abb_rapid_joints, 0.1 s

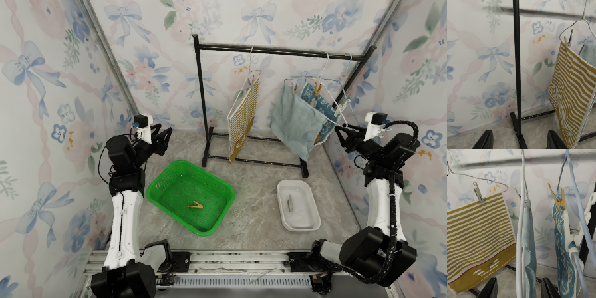R joints -33 72 68 3 -58 6, 377 -375 409, 90 43 -2, 42 -90 -12, 37. L joints 14 62 62 0 39 -1, 361 286 413, 90 -43 -1, -43 -90 1, 43. Camera -119 76 893, 63 -1 -78, 0 -100 1
T_ROB_R: MoveAbsJ [-32.6,72.2,67.6,3.3,-57.6,5.5], vmax, fine, tool0;
T_ROB_R: g_MoveTo 36.7;
T_ROB_L: MoveAbsJ [14.3,61.5,61.6,-0.1,39.3,-0.6], vmax, fine, tool0;
T_ROB_L: g_MoveTo 43.2;

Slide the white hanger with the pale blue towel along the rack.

T_ROB_R: MoveAbsJ [-31.8,73.4,69.6,3.6,-56.3,4.5], vmax, fine, tool0;
T_ROB_R: g_MoveTo 35.7;
T_ROB_L: g_MoveTo 44.0;
